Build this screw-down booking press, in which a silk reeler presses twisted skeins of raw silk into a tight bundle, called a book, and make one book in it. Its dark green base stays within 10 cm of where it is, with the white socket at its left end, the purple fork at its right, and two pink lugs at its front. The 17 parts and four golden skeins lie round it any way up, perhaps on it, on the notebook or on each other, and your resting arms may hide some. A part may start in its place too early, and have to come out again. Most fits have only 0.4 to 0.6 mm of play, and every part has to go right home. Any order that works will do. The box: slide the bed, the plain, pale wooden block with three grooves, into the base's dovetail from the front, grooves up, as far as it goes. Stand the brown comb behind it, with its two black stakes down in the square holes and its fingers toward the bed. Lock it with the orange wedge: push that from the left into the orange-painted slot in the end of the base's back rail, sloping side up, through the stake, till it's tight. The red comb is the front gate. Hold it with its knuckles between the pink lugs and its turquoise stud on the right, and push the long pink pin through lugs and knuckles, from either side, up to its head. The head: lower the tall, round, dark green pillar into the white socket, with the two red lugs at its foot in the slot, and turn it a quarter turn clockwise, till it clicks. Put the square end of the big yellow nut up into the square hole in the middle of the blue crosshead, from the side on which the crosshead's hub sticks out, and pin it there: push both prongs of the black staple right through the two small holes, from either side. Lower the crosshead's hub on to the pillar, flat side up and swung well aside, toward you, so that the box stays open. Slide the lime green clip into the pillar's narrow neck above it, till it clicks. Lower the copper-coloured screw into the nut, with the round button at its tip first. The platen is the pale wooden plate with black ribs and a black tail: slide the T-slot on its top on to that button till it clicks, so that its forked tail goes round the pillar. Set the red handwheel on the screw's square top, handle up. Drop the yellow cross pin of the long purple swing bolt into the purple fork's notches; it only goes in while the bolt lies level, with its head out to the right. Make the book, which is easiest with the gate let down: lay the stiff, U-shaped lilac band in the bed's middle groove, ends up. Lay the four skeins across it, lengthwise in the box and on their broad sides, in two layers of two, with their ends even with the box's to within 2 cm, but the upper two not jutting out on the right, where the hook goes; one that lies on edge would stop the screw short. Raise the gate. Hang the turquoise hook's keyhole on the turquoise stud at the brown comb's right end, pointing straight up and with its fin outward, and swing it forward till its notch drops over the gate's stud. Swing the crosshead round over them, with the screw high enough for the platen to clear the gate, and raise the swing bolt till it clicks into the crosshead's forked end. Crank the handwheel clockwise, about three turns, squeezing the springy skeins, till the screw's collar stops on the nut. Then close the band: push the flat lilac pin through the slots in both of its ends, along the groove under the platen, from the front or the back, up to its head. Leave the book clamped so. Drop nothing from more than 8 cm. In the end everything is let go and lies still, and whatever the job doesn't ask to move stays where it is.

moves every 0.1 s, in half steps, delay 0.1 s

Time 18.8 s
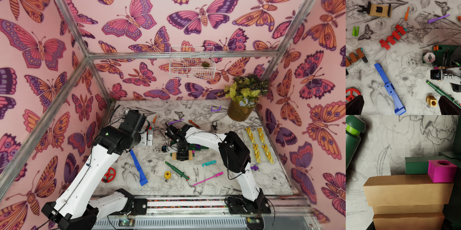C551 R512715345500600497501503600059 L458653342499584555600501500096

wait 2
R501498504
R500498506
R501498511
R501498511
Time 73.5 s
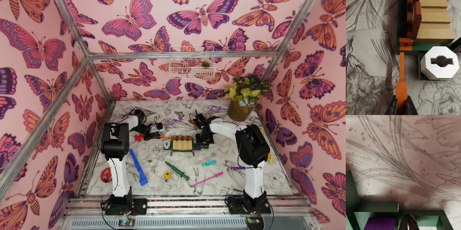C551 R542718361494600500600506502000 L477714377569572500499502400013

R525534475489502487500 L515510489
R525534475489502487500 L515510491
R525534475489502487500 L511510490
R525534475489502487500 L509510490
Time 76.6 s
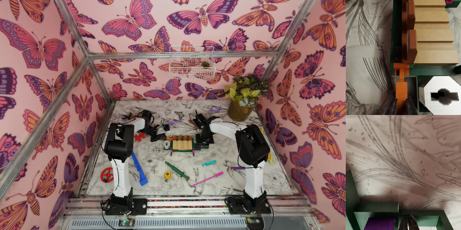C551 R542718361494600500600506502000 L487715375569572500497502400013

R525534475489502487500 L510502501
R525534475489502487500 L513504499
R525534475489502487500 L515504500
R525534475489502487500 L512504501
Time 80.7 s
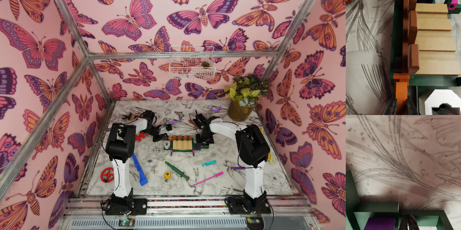C551 R542718361494600500600506502000 L491715375569572500498501400019

R525534475488502489500 L494500500
R525534475488502489500 L489500503
R525534475486502488500 L489500501
R525534475487502486500 L477484500
R525534475488502489500 L463470501
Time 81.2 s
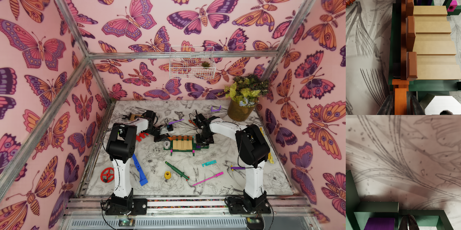C551 R542718361494600500600506502000 L492715375569572500497502400025

R525534475488502489500 L446448501
R525534475486502488500 L439426503
R525534475487502486500 L462428505507504498500
R521518481490502489500 L465424501509496498500
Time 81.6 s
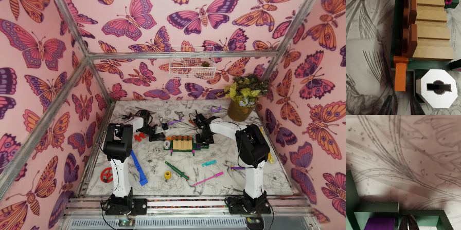C551 R542718361494600500600506502000 L483713375568573499501497400025

R516500486492502492500 L464428497507486498500
R513482491495502495500 L468442496505470497500
R507466498499502498500 L471458499503456497500
R504442501 L481476503502448499500
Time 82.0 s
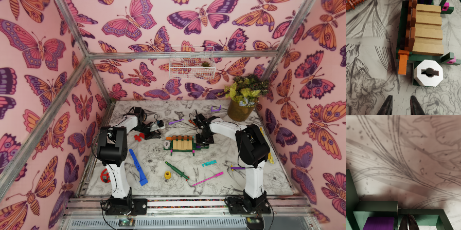C551 R543717360495600500600505502000 L478705374568573506509499400025

R501422504502500500500 L485480519504444499500
R506402500504500501500 L486478530508444500500
R511392490504498501500 L485474535510442501500
R514412485 L489474534510456501500
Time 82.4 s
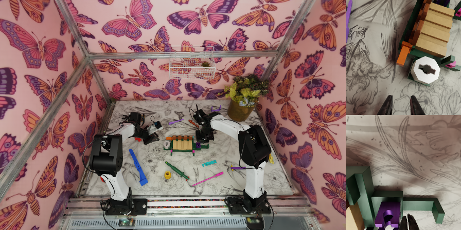C551 R542709363493600502600507502000 L474706371564574520534495406025

R519430476511490505500 L490474532513454499500
R523446467518482509500 L490474532513452499500
R527456459528474513500 L485476525510444501500
R520458470535470517500 L484470531512442501500
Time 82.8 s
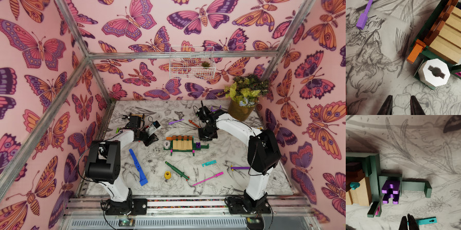C551 R544699359489599508599510507000 L472707371557575532554494416025

R513466483541468519500 L483468535514440502500
R507470487543466519500 L479470534515438500500
R505472489545466520500 L479470534513436499500
R504468491544466522500 L477470533515436500500
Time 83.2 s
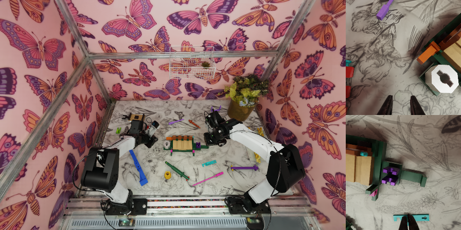C551 R548695353478595522596517523000 L470707371545577545574496433025

R504464493546466522500 L476468535515434500500
R501464494546466522500 L473468532515434500500
R501464490546464522500 L472466530515434500500
R499464489546464522500 L470466527515434500500
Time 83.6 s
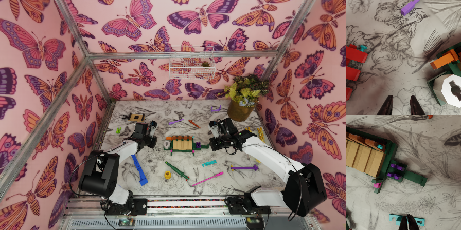C551 R551692349464586536589521540000 L468708372529578555590497456025

R497464487546464522500 L471466526515434500500
R496462484548464523500 L469468525515432500500
R496462483548462523500 L469468523514432502500
R496460483548462523500 L468470521514432502500
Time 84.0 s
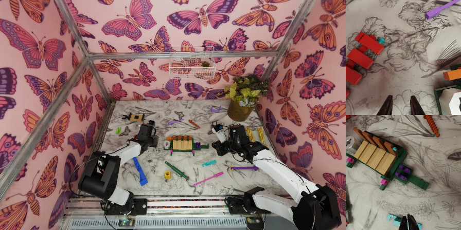C551 R553689345449573546580521556000 L466708372512578561598499483025

R494460482548462523500 L466470520512432501500
R493460478548460523500 L467470523512430501500
R492460475548460523500 L468474521512430503500
R492458473548458523500 L467478516512432503500
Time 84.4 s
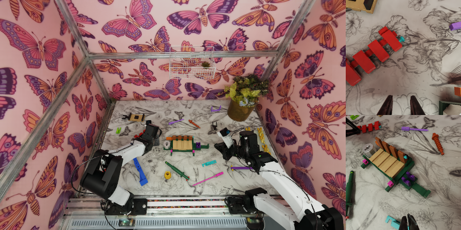C551 R556686342436557551570516570000 L463707372493578563599500511025

R491460471548458523500 L466480512509432504500
R491460469548458523500 L465478509509432504500
R491464469543462519500 L467478508509432504500
R491466471537466516500 L466480504509434504500
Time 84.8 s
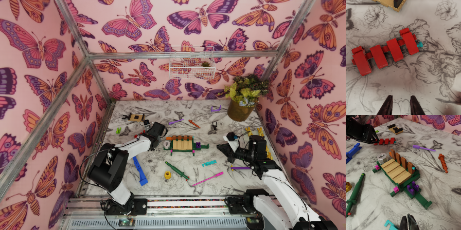C551 R557683340423539551558509581000 L460707373475578558592501540025

R487474478528474511500 L459490506509436506500
R488482482519482507500 L456500509506442508500
R489490487511488505500 L461500508506454508500
R494494490508492502500 L464498511508468508500
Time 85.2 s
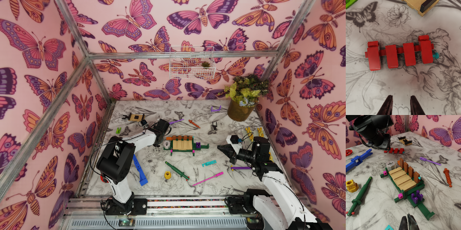C551 R557680338417529547549502587000 L457709374460578549578500563025

R496498493506494501500 L468494512508480508500
R496500493 L471492517510488509500
R497500495 L476494521508492508500
L479494524508494508500
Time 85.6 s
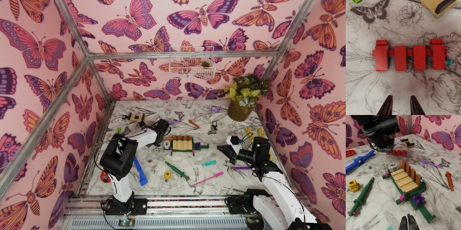C551 R556679337415528545547500588000 L454711374456578544572501569025

L479498524508496508500
L482496522508496508500
L485492519508498508500
L486490515506498508500
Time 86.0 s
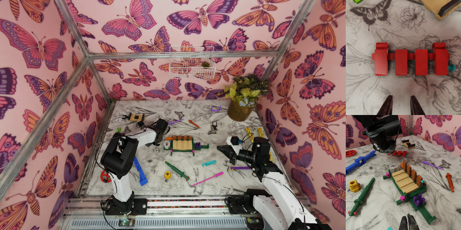C551 R556679337415527545546499589000 L453712375455578544571500571025

L486490513506498510500
L487490511506498510500
L487490509506498510500
L487490509506498510500
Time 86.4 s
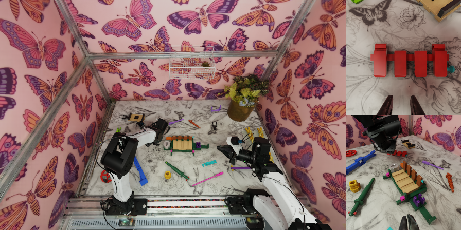C551 R556679337415527545546499589000 L453712376455577545570500571025

L490492508504500509500
L490494506502500507500
L495496505
L498496501
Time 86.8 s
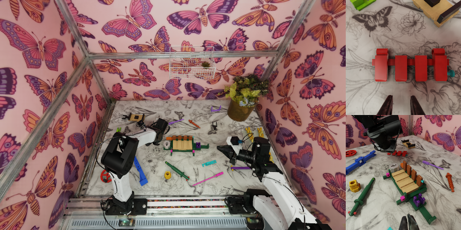C551 R556679337415527545546499589000 L451711377452575546570501571025

hold
hold
hold
L496510507
L489520512499498498500
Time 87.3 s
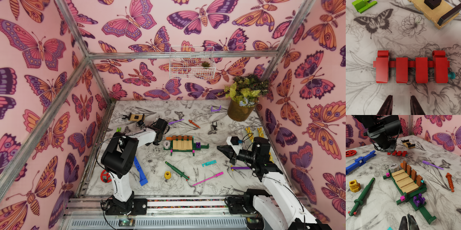C551 R556679337415527545546499589000 L451711377452574546570501571025

L483528516
L483532518
L492522515
L497522514
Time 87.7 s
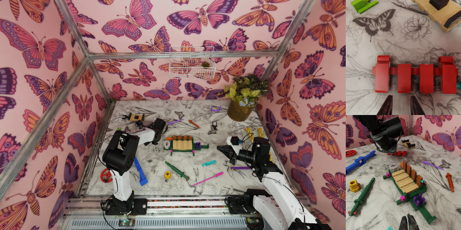C551 R556679337415527545546499589000 L448714379450574545569502573025

L497522512
L495526511
L499522506
L501520504497502495500
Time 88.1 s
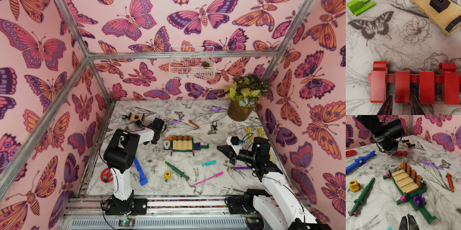C551 R556679337415527545546499589000 L446716381450573546569502573025

L501520502498504493500
L499524504498504493500
L497526505498502493500
L501524504498502493500
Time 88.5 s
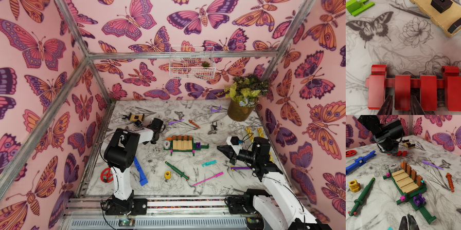C551 R556679337415527545546499589000 L445718382450573546569502573025

L506520501498504493500
L508512500498504493500
L509510498498504493500
L507512496497502495500
